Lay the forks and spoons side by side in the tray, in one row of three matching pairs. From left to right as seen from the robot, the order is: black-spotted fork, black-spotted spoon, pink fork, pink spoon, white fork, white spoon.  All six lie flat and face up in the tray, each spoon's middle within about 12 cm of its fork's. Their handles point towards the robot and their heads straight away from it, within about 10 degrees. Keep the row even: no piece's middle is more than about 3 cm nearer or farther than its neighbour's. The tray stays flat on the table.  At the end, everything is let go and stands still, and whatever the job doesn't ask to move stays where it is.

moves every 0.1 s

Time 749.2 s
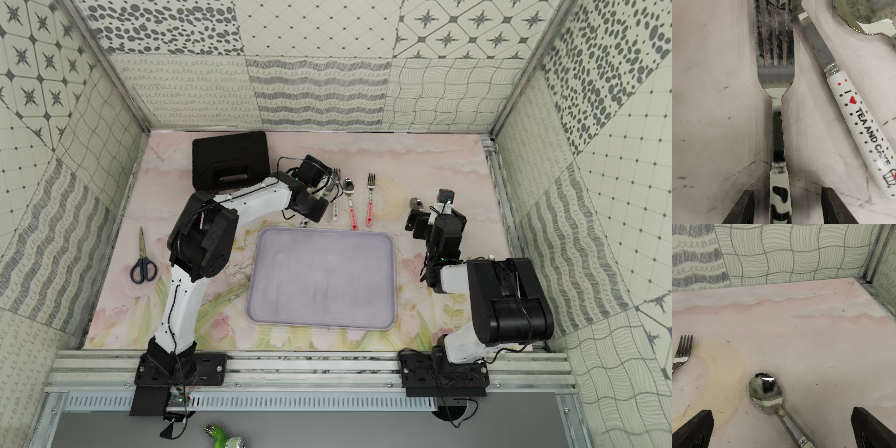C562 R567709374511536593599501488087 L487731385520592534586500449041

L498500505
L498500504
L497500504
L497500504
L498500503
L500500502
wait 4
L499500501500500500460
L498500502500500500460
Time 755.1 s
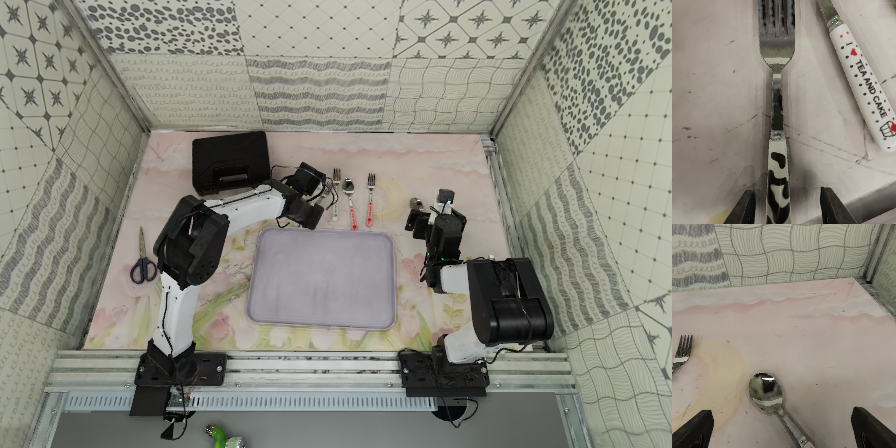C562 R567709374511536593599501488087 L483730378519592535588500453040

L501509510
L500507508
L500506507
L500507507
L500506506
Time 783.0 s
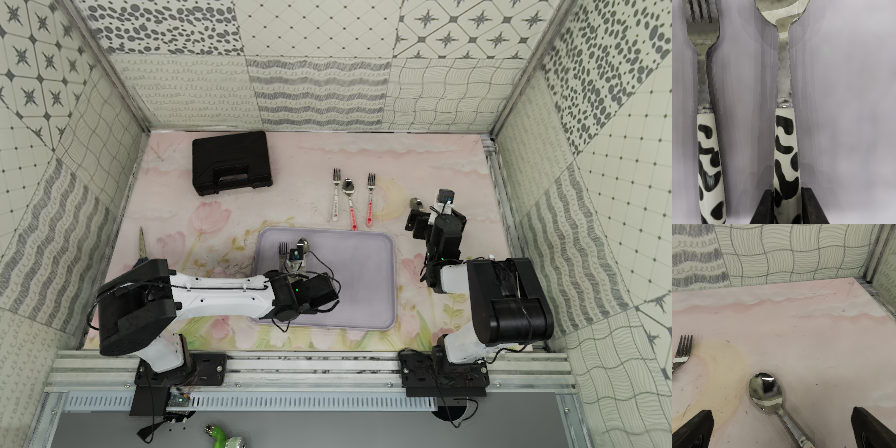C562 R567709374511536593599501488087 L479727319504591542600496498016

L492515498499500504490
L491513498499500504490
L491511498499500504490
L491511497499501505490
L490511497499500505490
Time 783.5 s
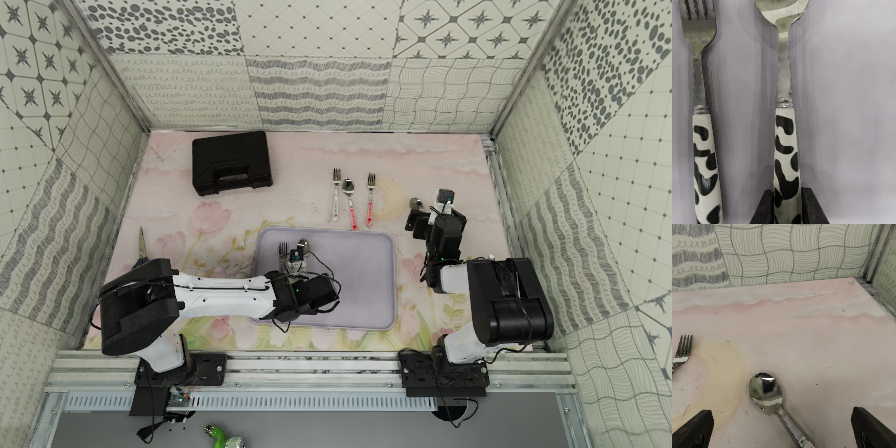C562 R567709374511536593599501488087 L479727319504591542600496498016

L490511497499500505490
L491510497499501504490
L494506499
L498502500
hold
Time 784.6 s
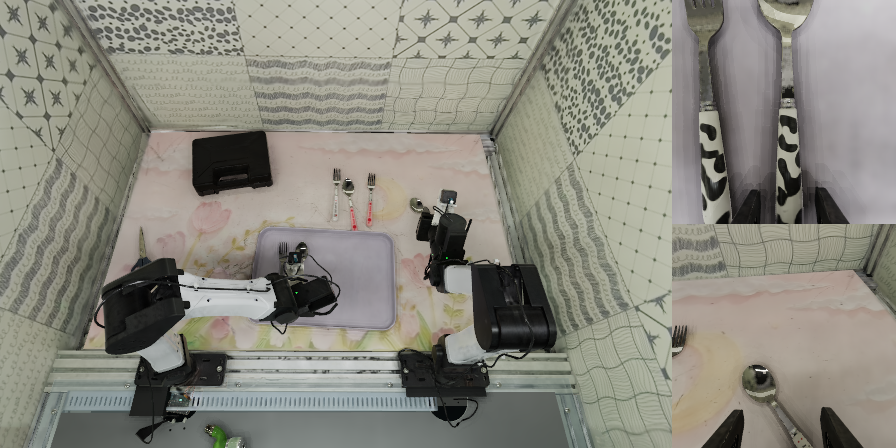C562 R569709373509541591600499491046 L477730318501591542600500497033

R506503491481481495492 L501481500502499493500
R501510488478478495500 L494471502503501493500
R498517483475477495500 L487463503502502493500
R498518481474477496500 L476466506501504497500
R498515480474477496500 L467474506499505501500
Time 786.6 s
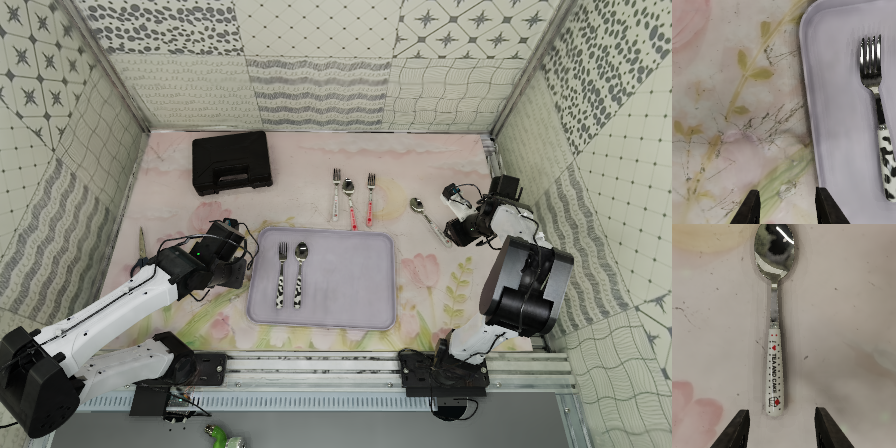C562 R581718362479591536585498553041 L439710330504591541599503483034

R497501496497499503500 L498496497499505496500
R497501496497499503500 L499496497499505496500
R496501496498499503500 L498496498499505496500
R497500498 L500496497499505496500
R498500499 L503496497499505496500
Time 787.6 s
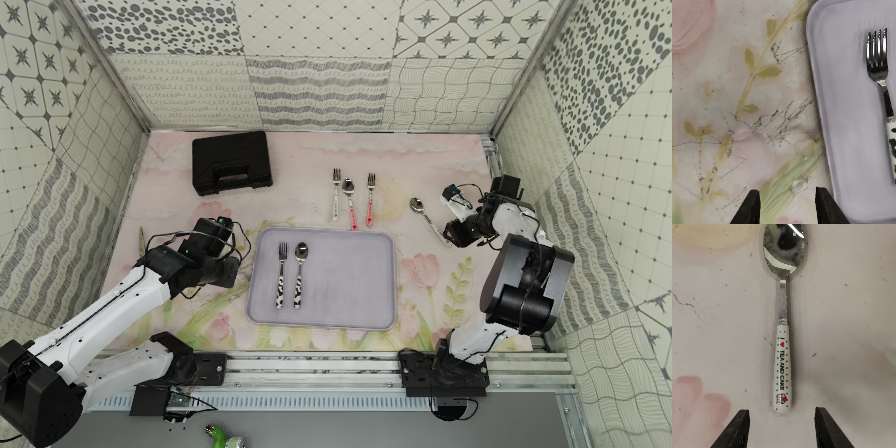C562 R580718361476591534584502554041 L436709330507591540598501479034

L505497499
L503498500
hold
hold
hold
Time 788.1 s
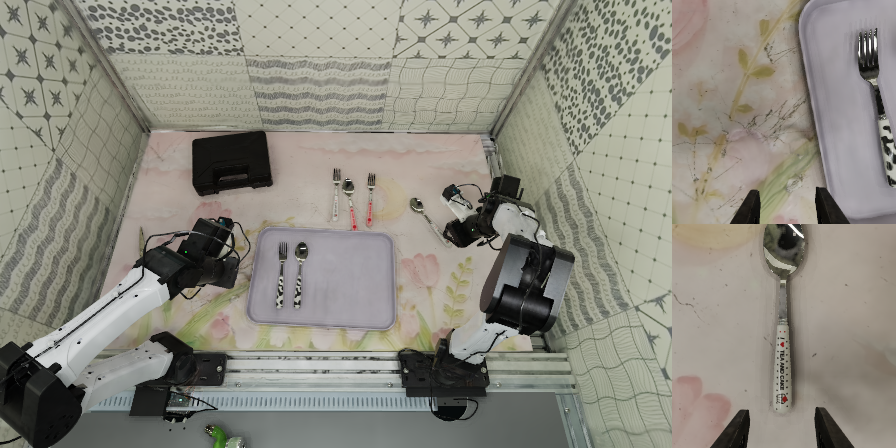C562 R580718361476591533584502554041 L437709329509591539598499478034

hold
R496502507501500499500
R492504513503501499500
R487510521504501498500
R485513525505502498500
R489512519504503498500
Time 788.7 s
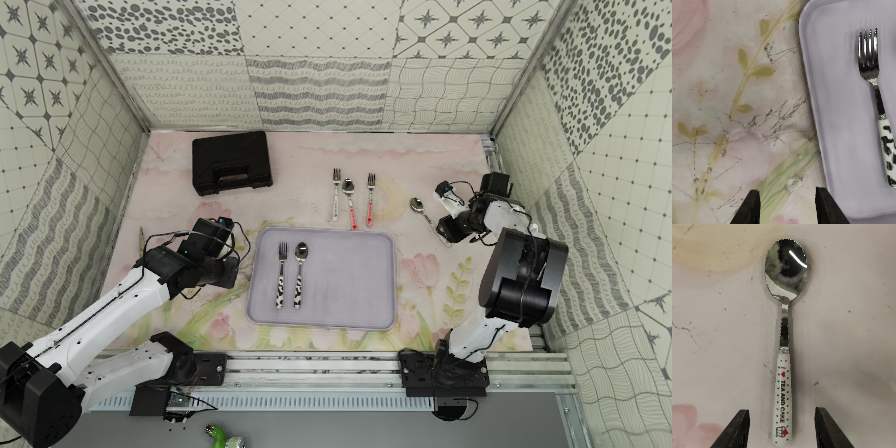C562 R576721367476590537583500555041 L437709329509591539598499478034

R496515513502504498500
R499517507500504498500
R498521503498503498500
R497522500498502498500
R498517499498502498500
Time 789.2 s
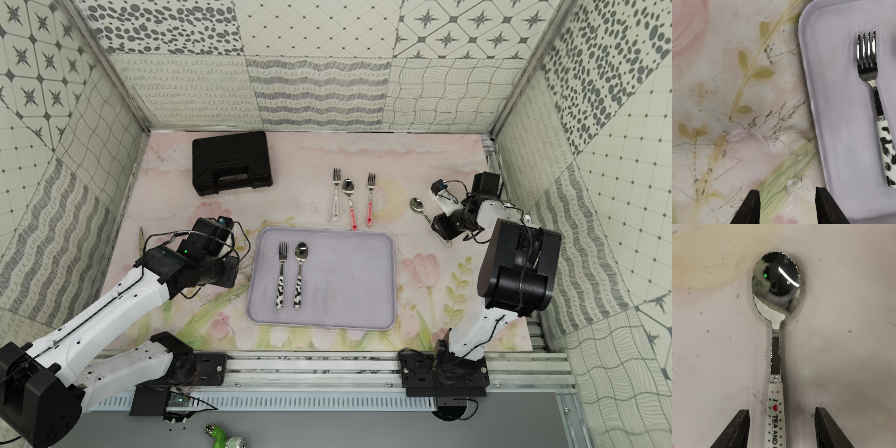C562 R575725371477589539584499554041 L437708330509591540598499478034

R499515497498502498500
R499514496497502498500
R499515495496502499500
R499517494495501499500
R499517494495501499500
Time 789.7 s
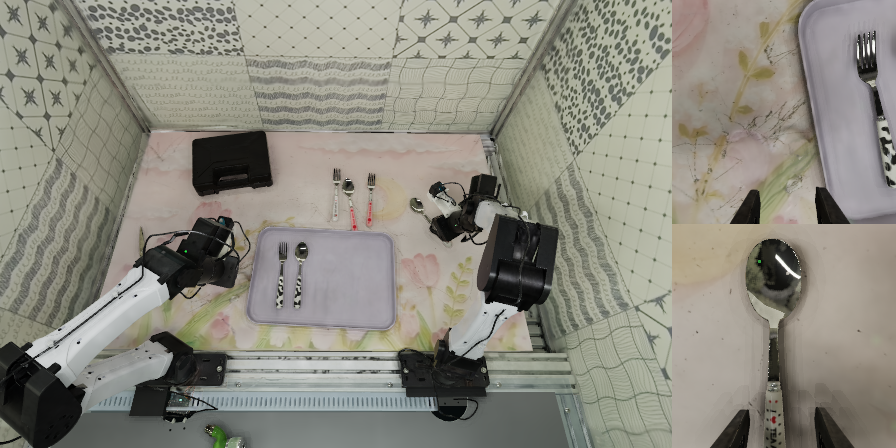C562 R575729371476590536585501553041 L437708330509591540598499478034

R499512496496501499500
R499507497
R500503498
R500502498
R500502498
R500502498
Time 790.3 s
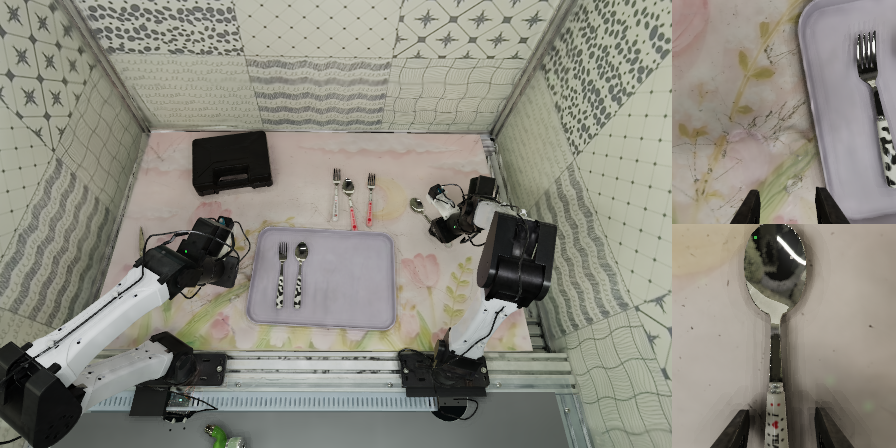C562 R575731370476591535585502553041 L437708330509591540598499478034

R500502498
R500502498
R500502499
R500502498
hold
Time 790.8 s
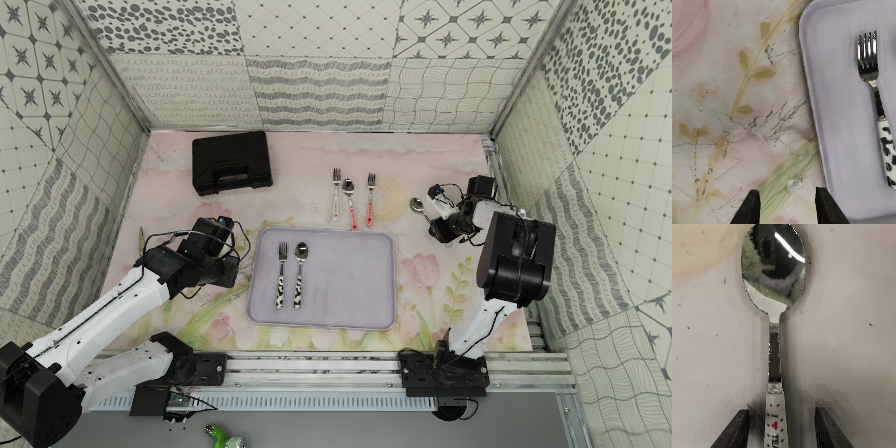C562 R575731370478591534585501552041 L437708330509591540598500478034

hold
hold
R499501499
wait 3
R499500499500500500460
R498500498500500500460
R498500498500500500484
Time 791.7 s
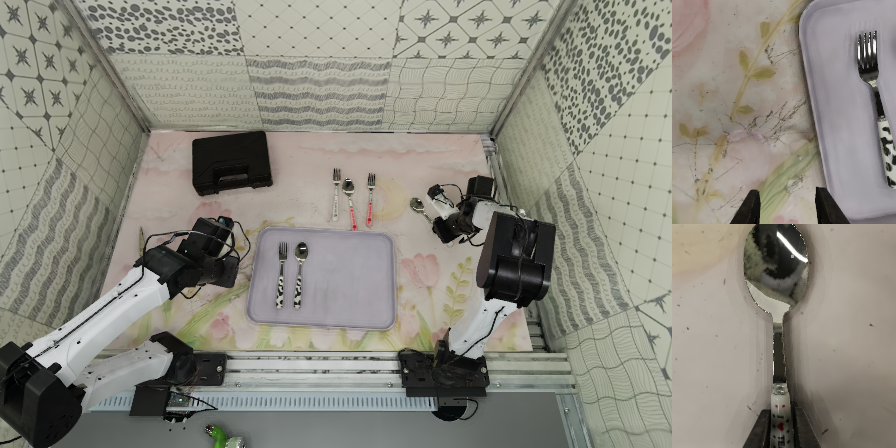C562 R575732370478591535585501552013 L437708330509591540598500478034

R498500497500500500488
R498500497500500500488
R498500497500500500488
R498490498502500500490
R498481498505500499490
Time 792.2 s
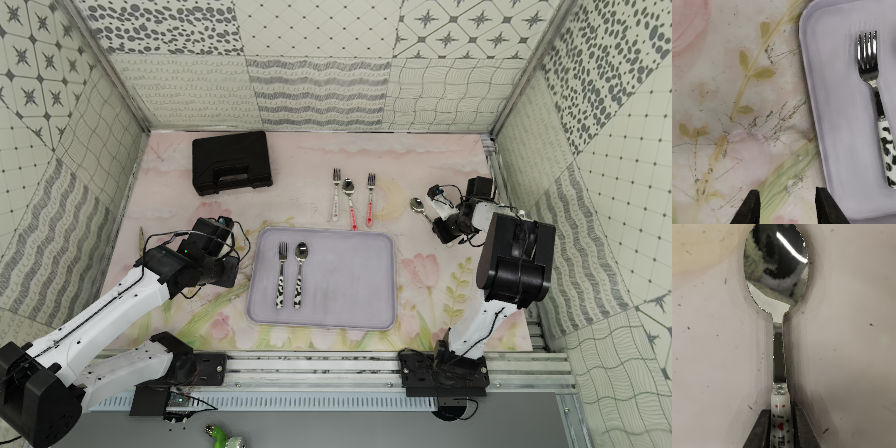C562 R575731370478591535585500552013 L437708330509591540598500478034

R493470493505502499490
R489460492507505500490
R482463487506508501490
R477472480504511502490
R475485475501513503490
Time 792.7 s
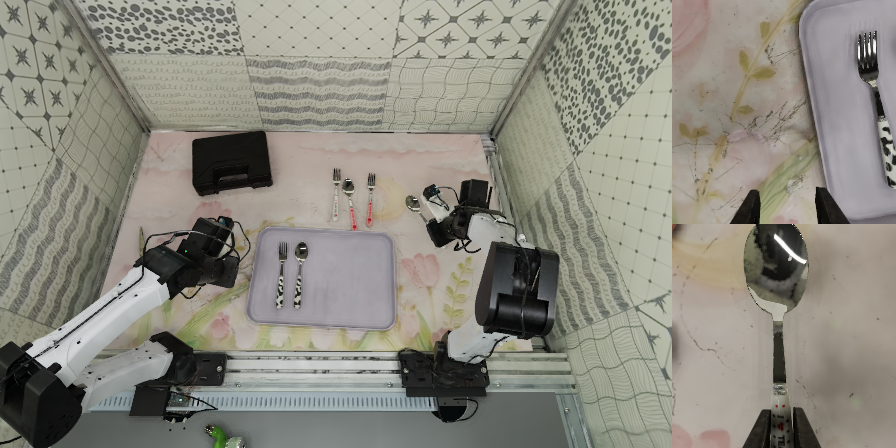C562 R567721363480589541588498548013 L437708330509591540598500478034

R475490475500514503490
R476491477501516503490
R477491480502516502490
R477490481503517502490
R478490483504517503490
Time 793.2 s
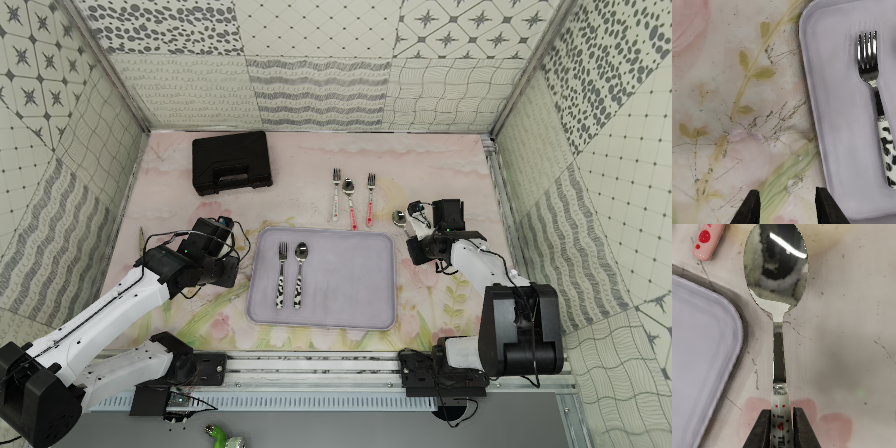C562 R554721349483590540593502536013 L437708330509591540598500478034

R478491483505518503490
R478491483505518503490
R478491484505519503490
R478491484504519503490
R479492483504520503490
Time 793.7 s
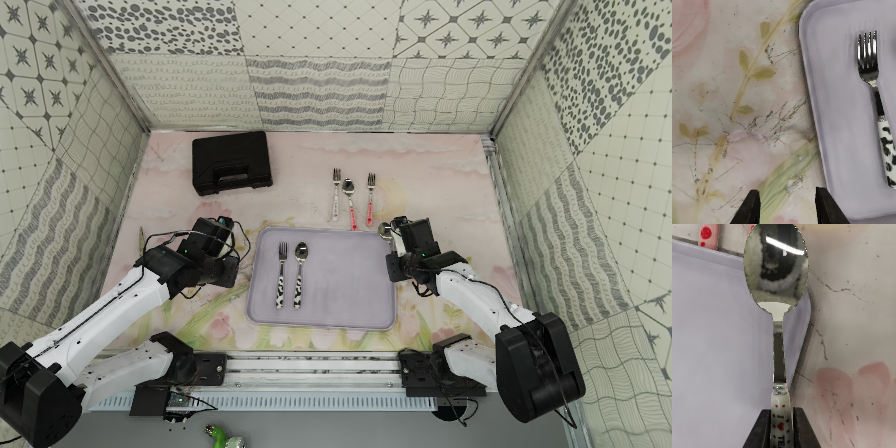C562 R540721338485589543597505523013 L437708330509591540598500478034

R480494481503520503490
R481497480503521503490
R483498482503521503490
R491498490503518502490
R496502496503517500490
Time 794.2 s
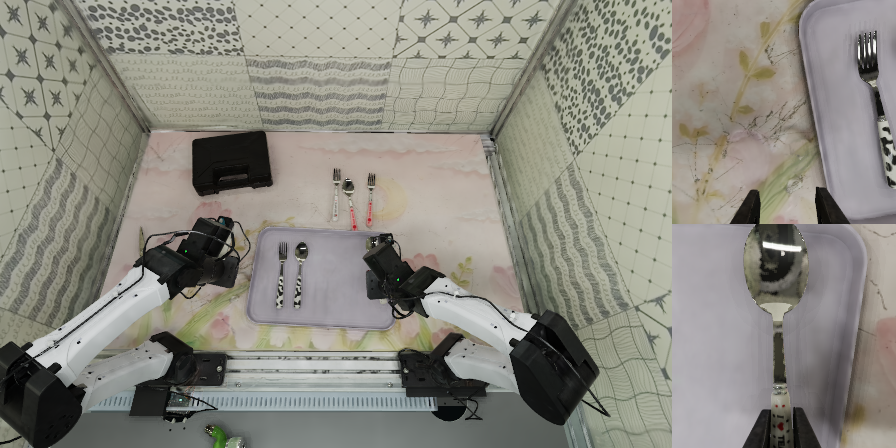C562 R530722328488589544599508510013 L437708330509591540598500478034

R499506499502515499490
R498509498502512498490
R497506499502510498490
R498501504504508499490
R499500508504506499490
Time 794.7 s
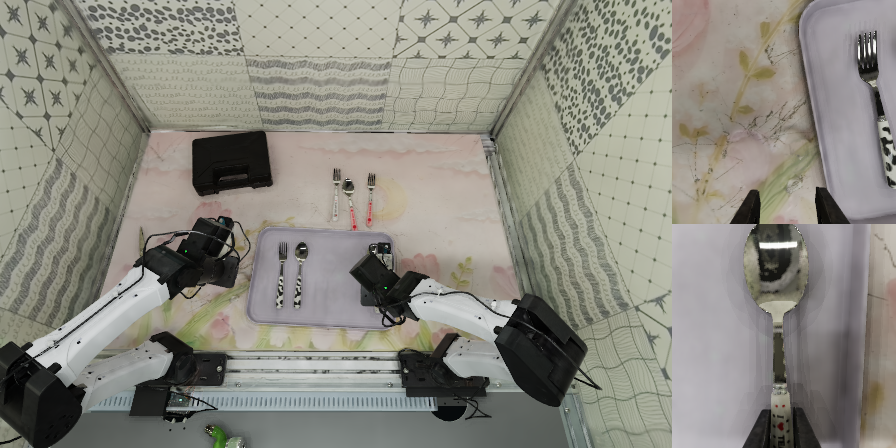C562 R529727324496591542600505500013 L437708330509591540598500478034

R500499511503505498490
R500501510502503497490
R499501510502502496490
R497499512502502497490
R496497513503502497490
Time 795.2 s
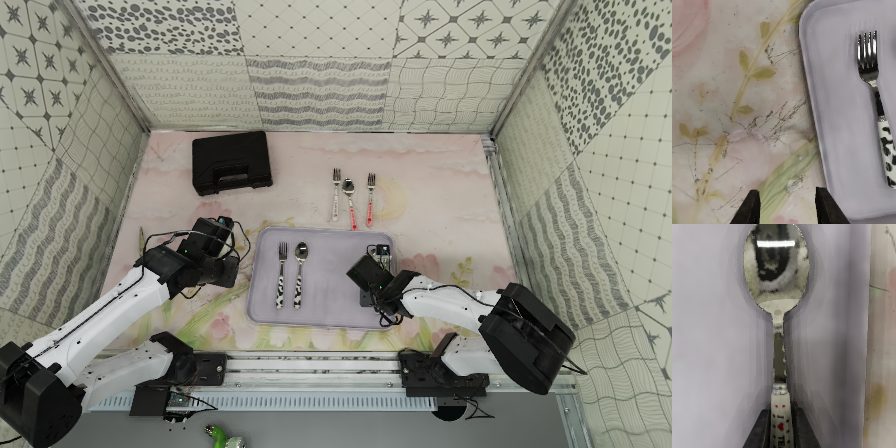C562 R530731324501592539600500498013 L437708330509591540598500478034

R496496511503501498490
R498496508
R498495507
R498495507
R498495507
R498495507
R498495506
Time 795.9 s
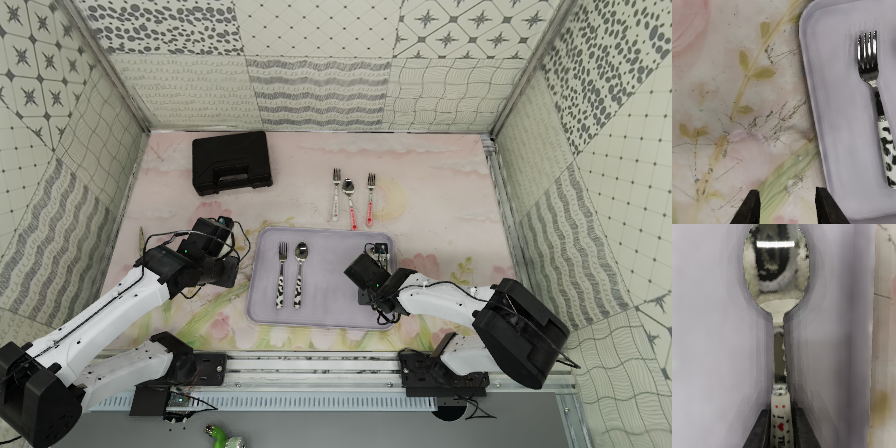C562 R529731325502592540600499497013 L437708330509591540598500478034

R499495506
R499495505
R500496504
R500498502
hold
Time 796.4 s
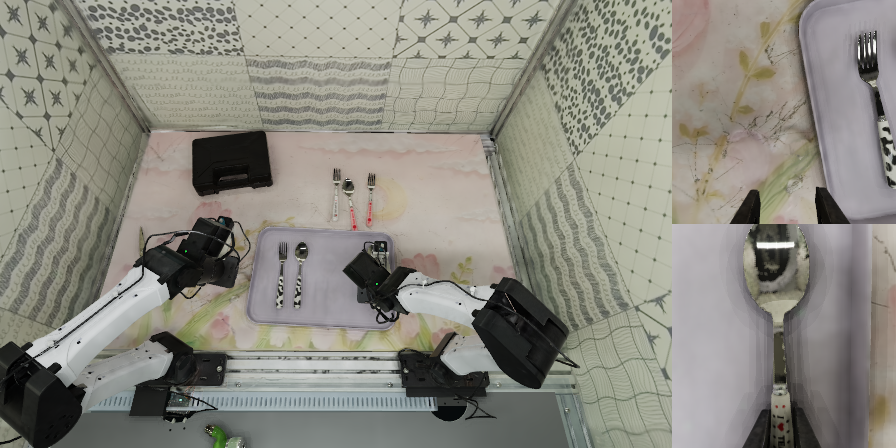C562 R529730326503591541600499497013 L437708330509591540598500478034

hold
hold
R500499500500500501528
R500499500500500501528
R500499500500500501521
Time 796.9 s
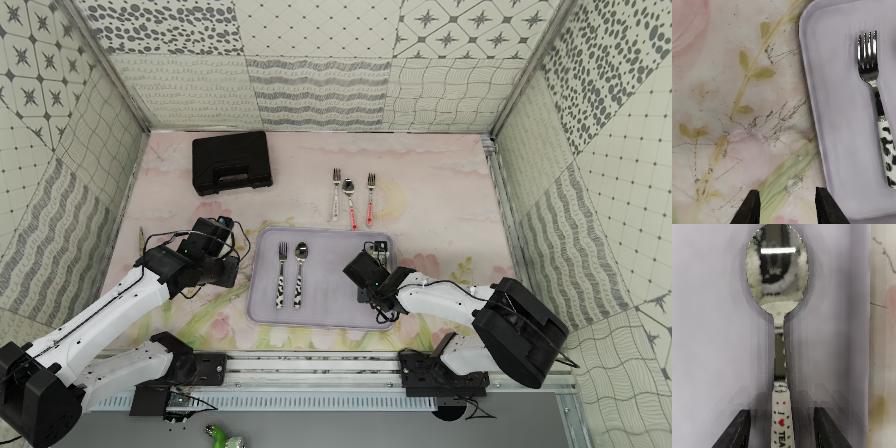C562 R529730326503591541600498497039 L437708330509591540598500478034

hold
hold
hold
R499490500503500505500
R499480500507500509500
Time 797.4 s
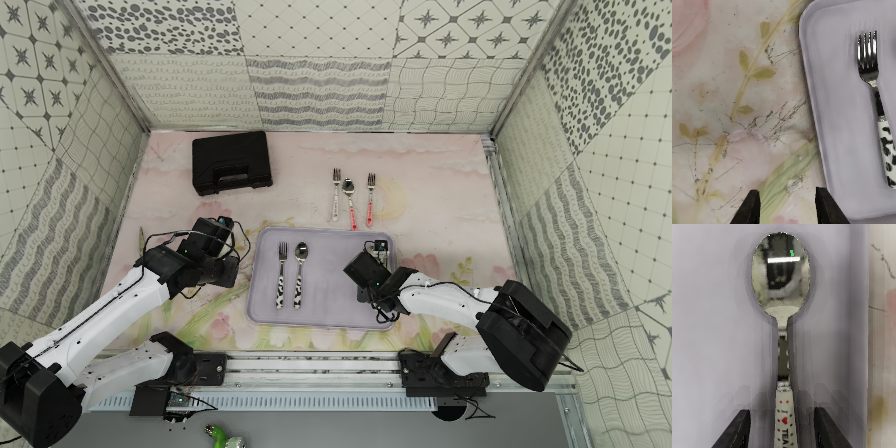C562 R528727327500590544600502497039 L437708330509591540598500478034

R500474510506501508500
R504478518503501504500
R505490528498501499506
R500494535497499498506
R497499538497498498500
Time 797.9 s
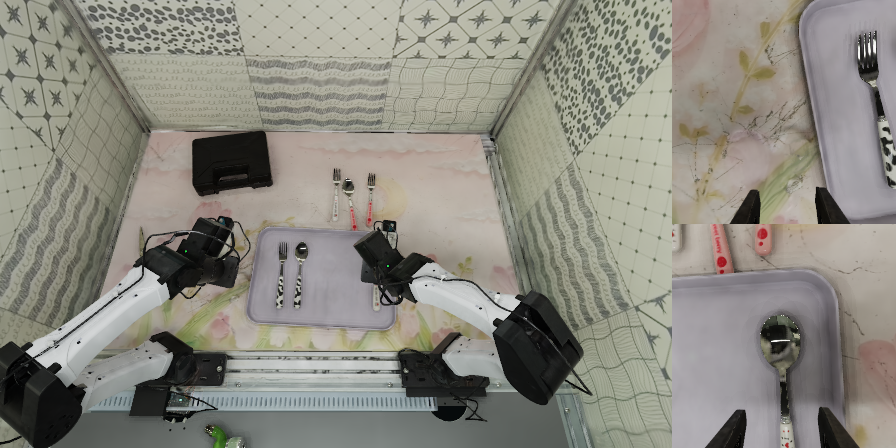C562 R530719338498587549600506492045 L437708330509591540598500478034

R495502539497497499500
R494503541498497500500
R493502543
R493502544499498501500
R493502544
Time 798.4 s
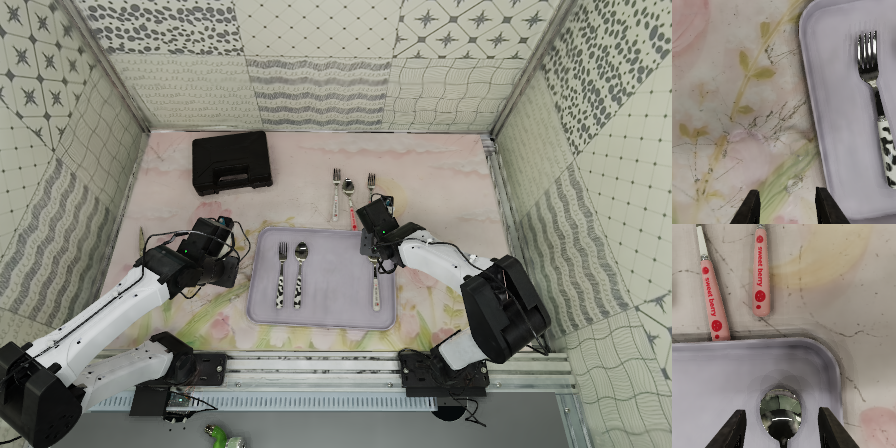C562 R530719355501588547600503491045 L437708330509591540598500478034

R493502544
R494503544499498501500
R494505544
R494506543498499501500
R496511540498499500500
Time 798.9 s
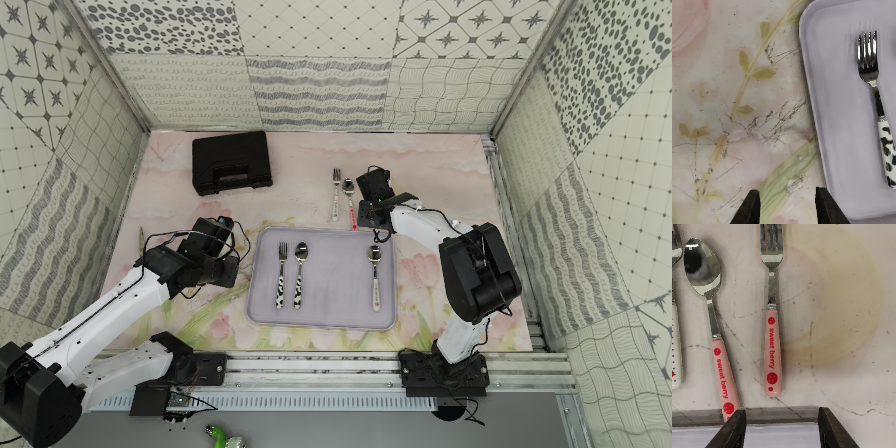C562 R529718374502588548599503490045 L437708330509591540598500478034

R497514537
R498515524497499500500
R498519518495499500500
R498521513495499500500
R497523513495499500500
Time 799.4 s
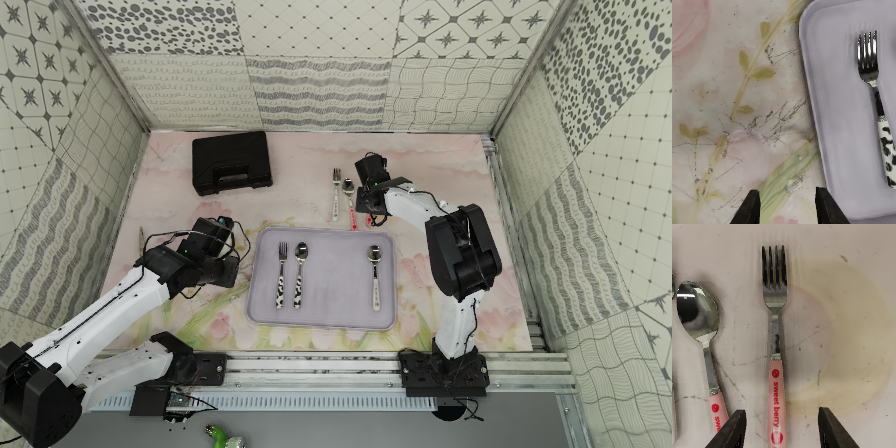C562 R529722385504588547599501490045 L437708330509591540598500478034

R499523510495499500500
R498518506496499501500
R498516504496499501500
R498516502496499501500
R498518501496500501500
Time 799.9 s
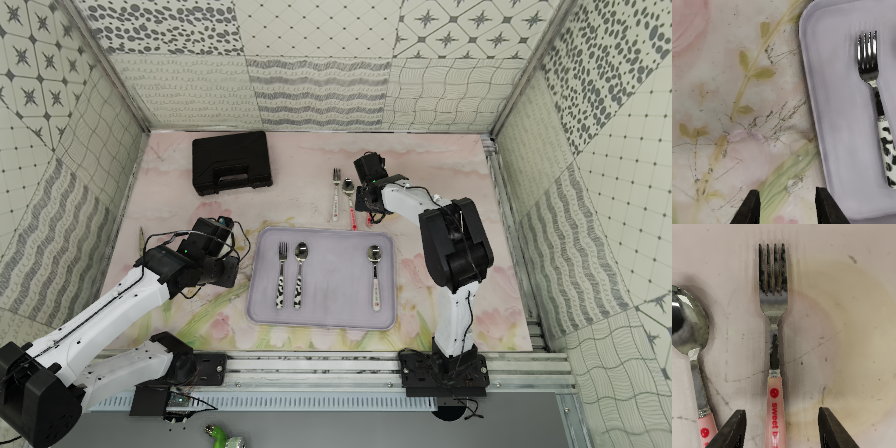C562 R529725387505589545600499490045 L437708330509591540598500478034

R498520500495500501500
R498520500495500501500
R498520501496500501500
R499517500496500501500
R499514500497500501500
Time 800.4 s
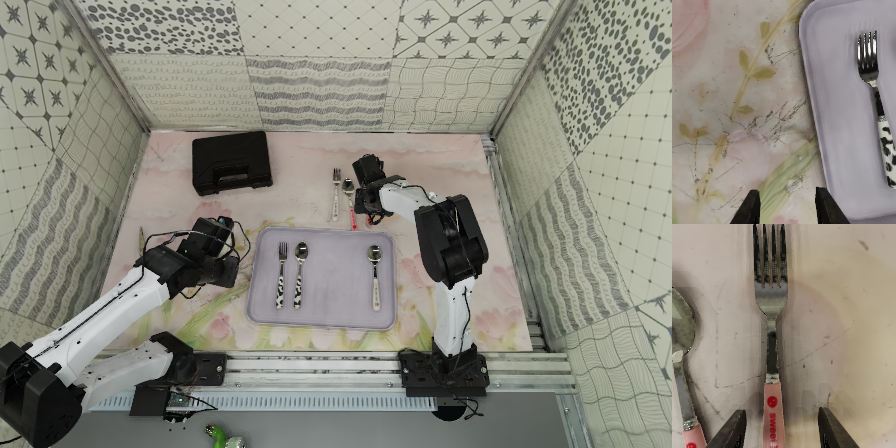C562 R529729387506591542599498490045 L437708330509591540598500478034

R498511500
R498509500
R498509500
R498509500
R498509500
R499506500
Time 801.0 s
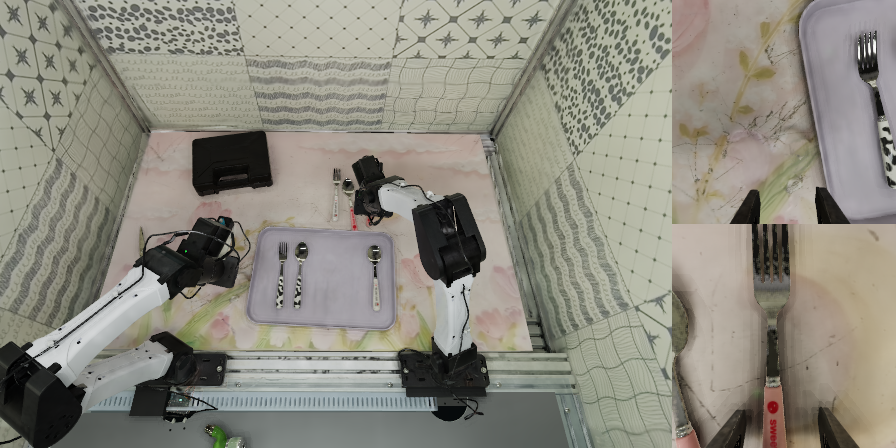C562 R529731387506591540600498490045 L437708330509591540598500478034

R499502501
hold
hold
hold
R499500501500500501460
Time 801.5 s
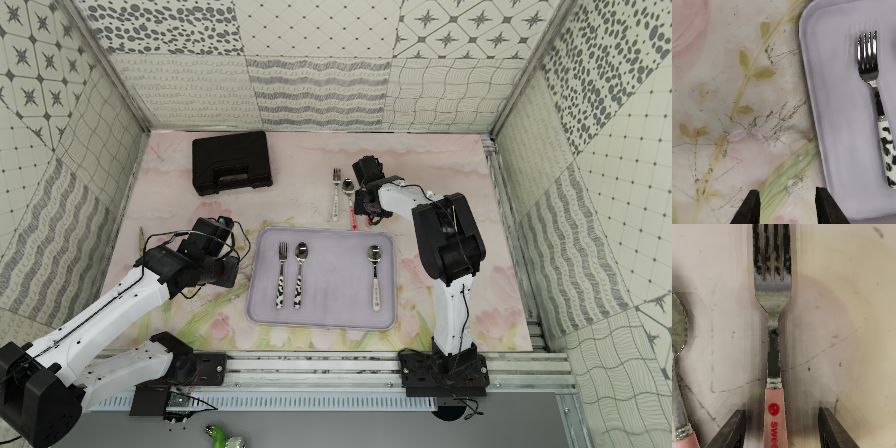C562 R529732387505591540600499491034 L437708330509591540598500478034

R499500501500500500460
R499501500500500500477
R498501499500500500488
R499501499500500500488
R499501499500500500488
R499490499502500501490
R499480499504500502490
R498466497506500502490
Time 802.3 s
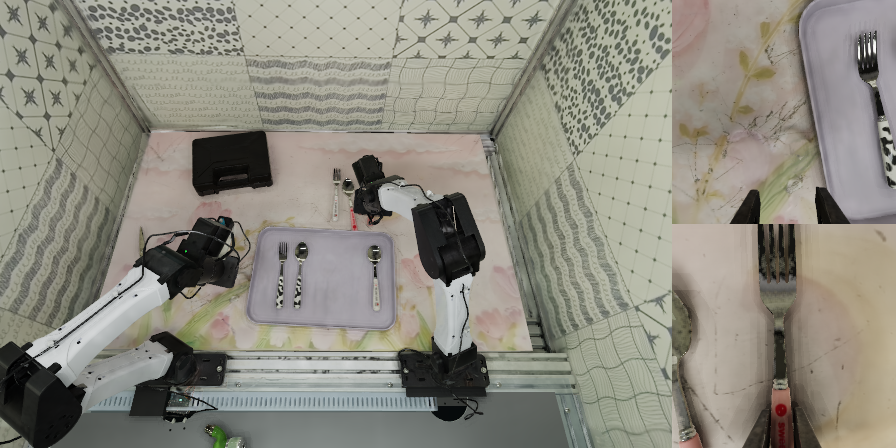C562 R528731387504591541600500491013 L437708330509591540598500478034

R496453495508500503490
R490452483507499503490
R485461471504499502490
R480478459
R480490454499499499490
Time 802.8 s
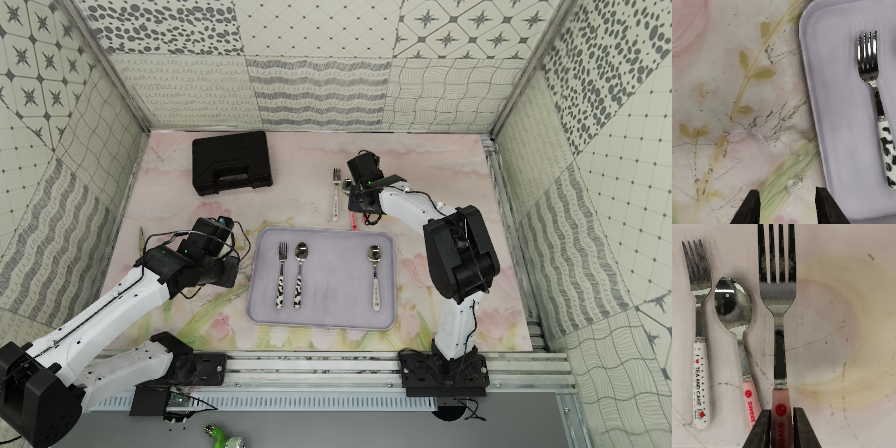C562 R522718381499589546600505493013 L437708330509591540598500478034

R483495454499500499490
R485495456
R485492459501501499490
R485491460
R485492460
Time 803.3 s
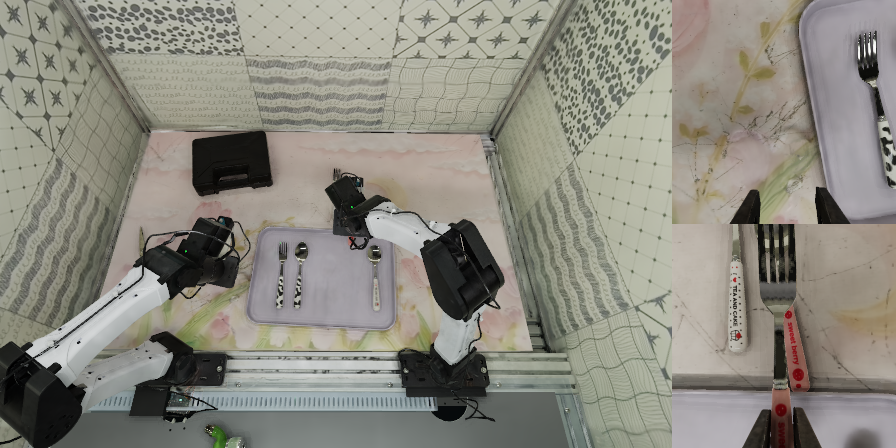C562 R512719364497590544600505496013 L437708330509591540598500478034

R486493459502502499490
R487494459
R488494460502502499490
R489494461
R489495461502502499490
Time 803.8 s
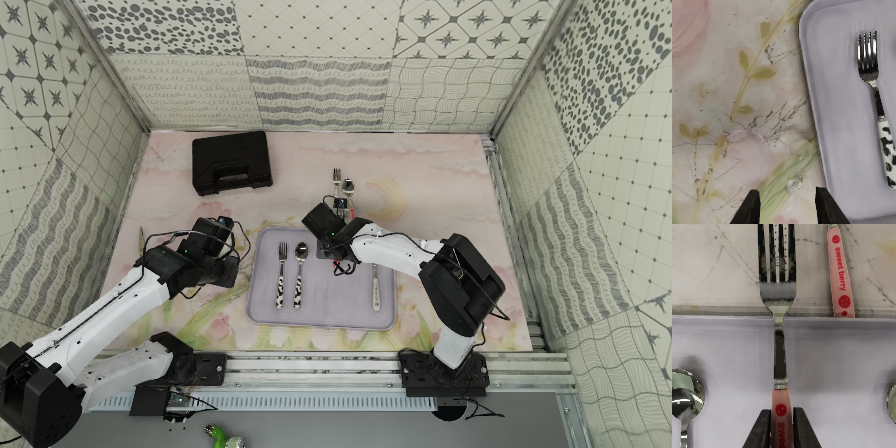C562 R502720349496590543600505499013 L437708330509591540598500478034

R489495461
R490496461502502499490
R491498461502503499490
R493500464502503499490
R499499475502503499490
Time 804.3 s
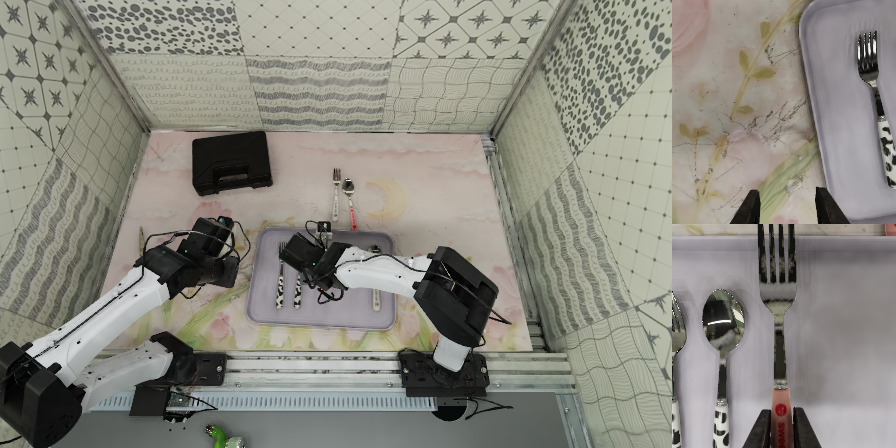C562 R492721333493590542600507501013 L437708330509591540598500478034

R502504482502503498490
R505508486502503496490
R505512486502502495490
R505514486501501495490
R508514491501502494490
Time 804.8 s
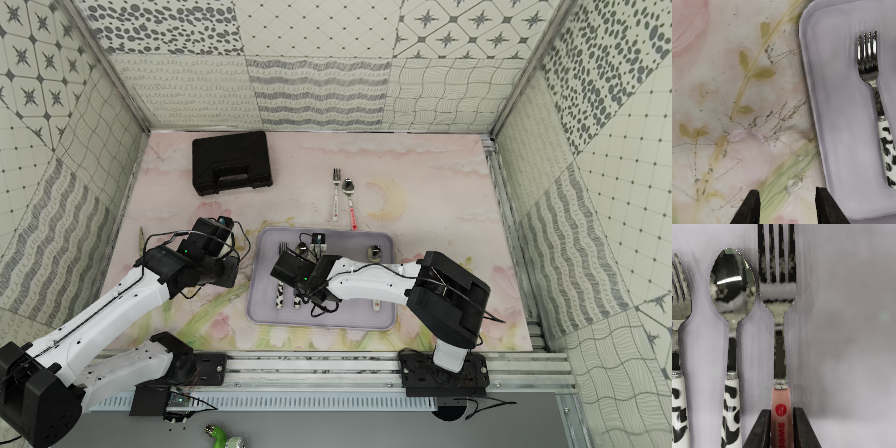C562 R489724327494591541600507500013 L437708330509591540598500478034

R509512496501502494490
R509512499502501494490
R508510499502501494490
R507508500502500495490
R507507500502500494490
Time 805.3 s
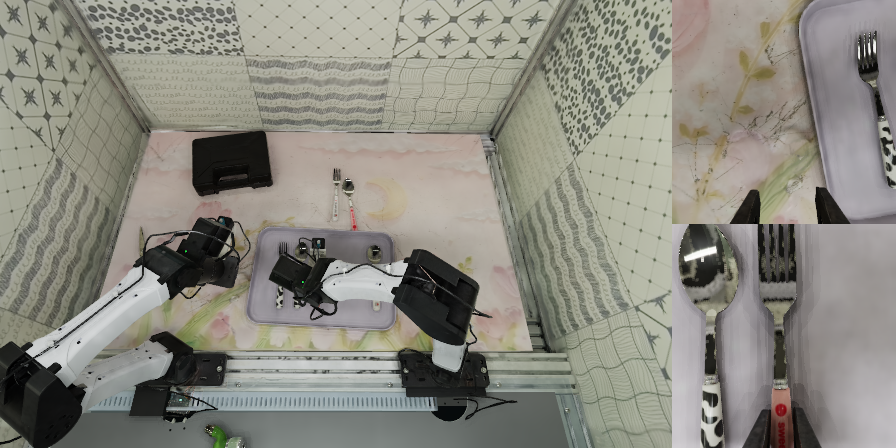C562 R490729327498592539600502499013 L437708330509591540598500478034

R506504500502500495490
R505501501503500496490
R504497501503500497490
R504496501503500498490
R504496501503500498490
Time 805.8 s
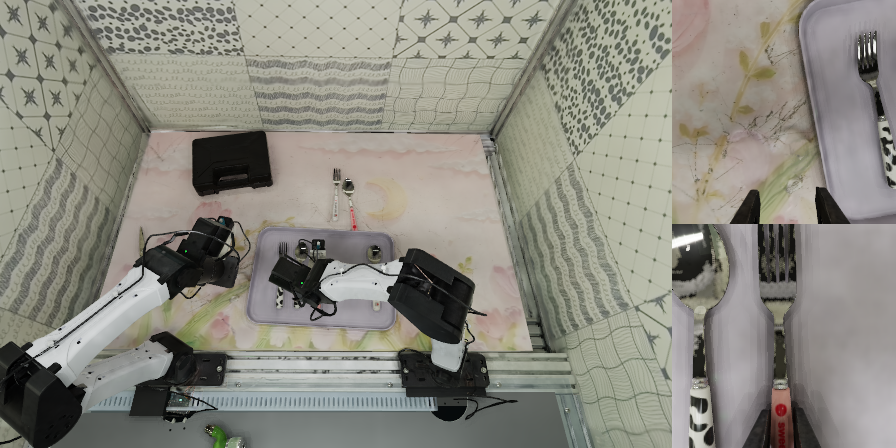C562 R491730326500592539600501499013 L437708330509591540598500478034

R504496501503500498490
R504497501503500498490
R504497501
R503498500
R503498500
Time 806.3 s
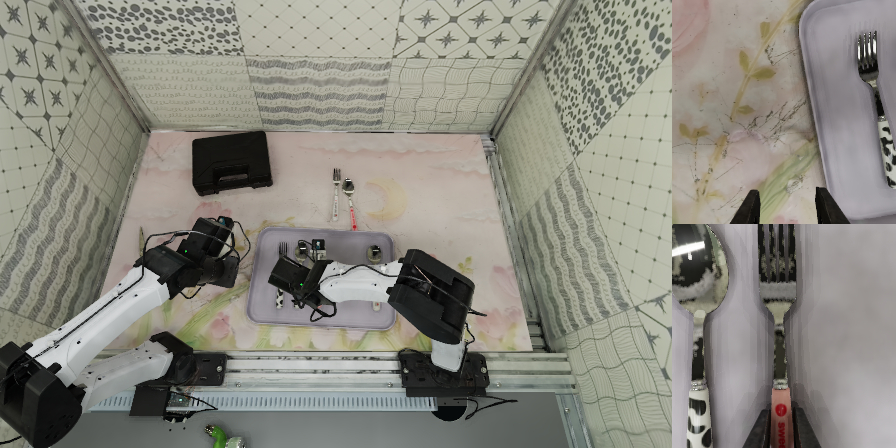C562 R491730327502591541600499499013 L437708330509591540598500478034

R502499499
hold
hold
hold
R501499499500500500528
R501499499500500500528
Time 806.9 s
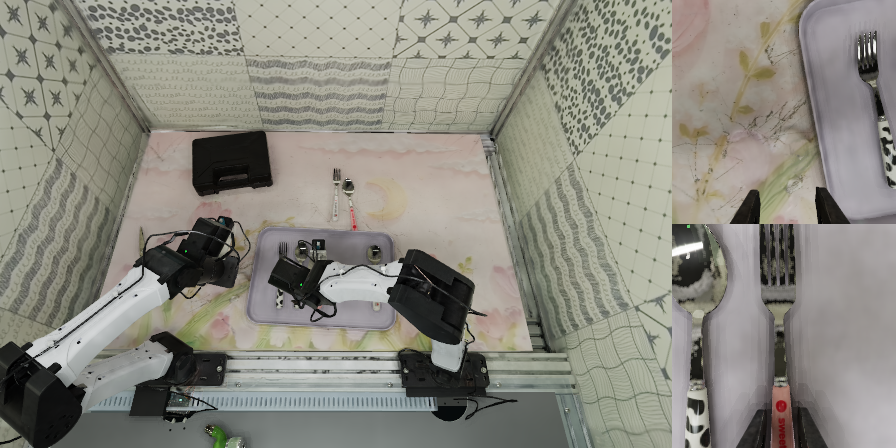C562 R492730327502591542600499499029 L437708330509591540598500478034

R501499499500500500521
hold
hold
R501502500
R500491500501500503500
R500481501502500506500
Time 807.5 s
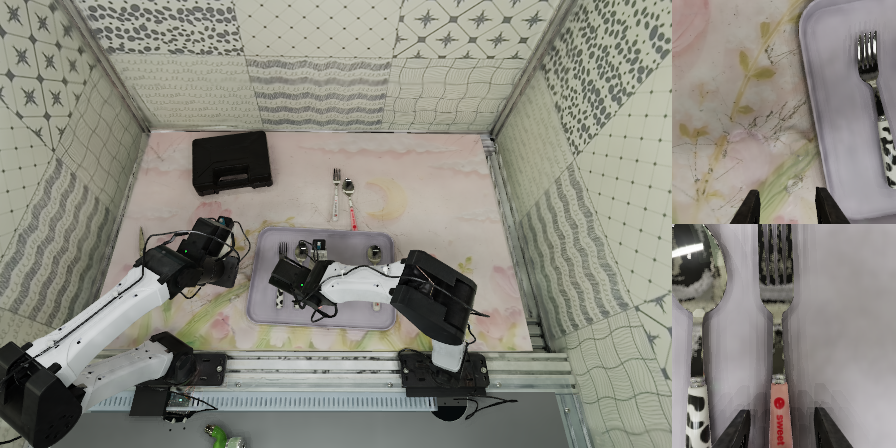C562 R492728327501591542600499499040 L437708330509591540598500478034

R503472510502499506500
R506469520502498505500
R511479530501497502506
R515487537500496500506
R513494538499494499500
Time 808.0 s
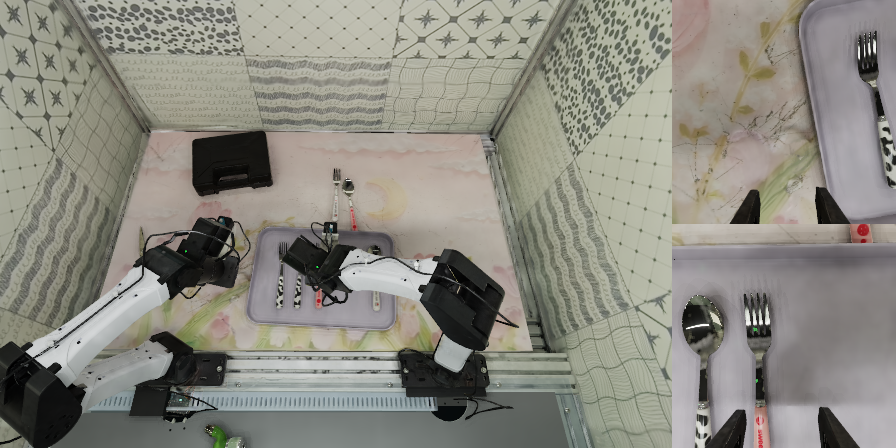C562 R498720336499589545600503497045 L437708330509591540598500478034

R509496539499492500500
R505496540500491502500
R503495542501491503500
R502496544501491504500
R501498545501491503500
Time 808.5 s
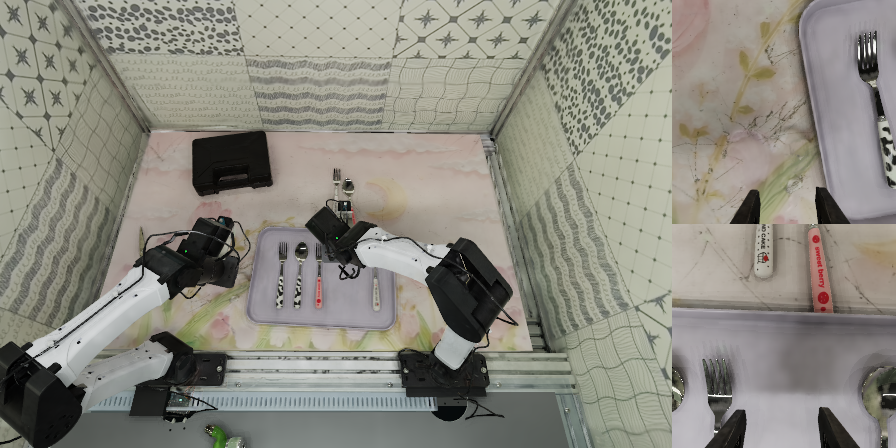C562 R507719350499589545600500501045 L437708330509591540598500478034

R501500546501491503500
R502502545500490503500
R503503546500490503500
R503503547501491503500
R502506547501491503500
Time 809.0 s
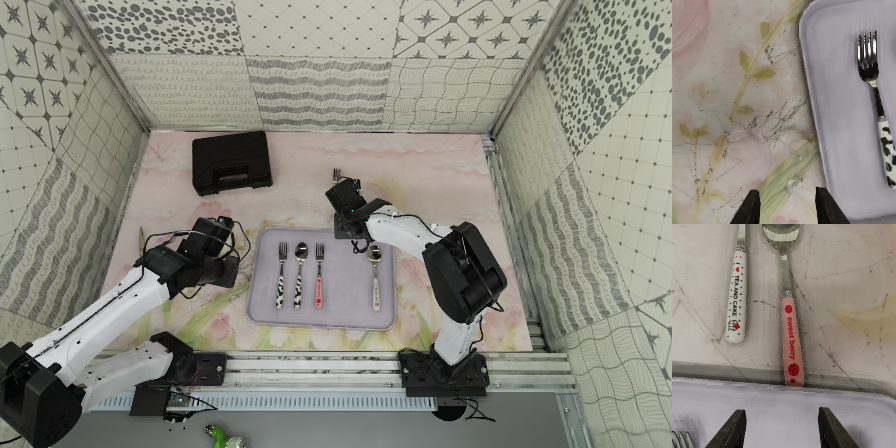C562 R514720366498589545600499505045 L437708330509591540598500478034

R501508544501491503500
R497506533501491503500
R495510528501492503500
R493513524500493503500
R492516524499494503500
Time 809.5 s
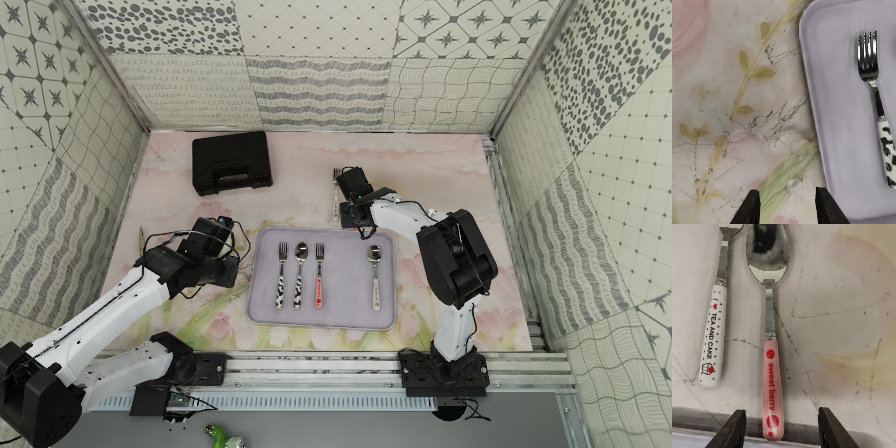C562 R517724375498590543599498510045 L437708330509591540598500478034

R493515522499495503500
R494509518500497504500
R492507515501497504500
R490508514501497504500
R490511514500497503500
